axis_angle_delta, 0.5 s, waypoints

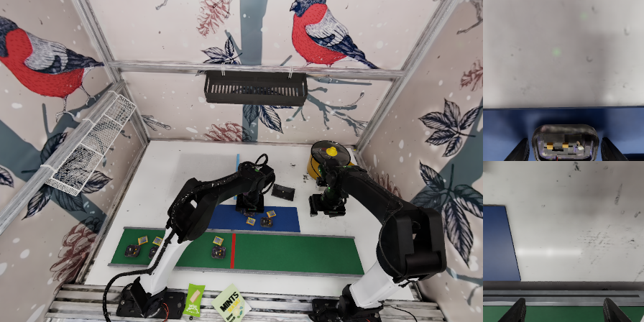R 299 -267 82, 0 0 -100, 0 -100 0, 64. L 332 3 17, -1 0 -100, -2 -100 0, 63. Camera -82 29 809, 66 2 -75, 4 -100 1

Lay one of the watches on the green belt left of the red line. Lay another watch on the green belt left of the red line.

right position: 0.0 0.0 0.0; gripper: 6.4
left gripper: 4.6
